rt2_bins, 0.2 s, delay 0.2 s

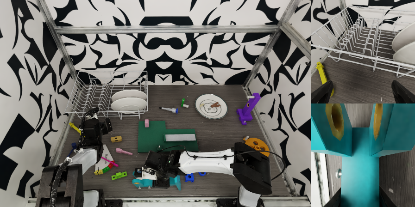R 109 58 34, -1 28 -96, 100 -2 -1, 46. L 374 359 124, 88 24 -41, 27 -96 1, 90. Camera -125 73 887, 63 -2 -78, -1 -100 1

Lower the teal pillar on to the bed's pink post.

0 136 139 147 146 119 128 165 128 128 128 128 128 128 0
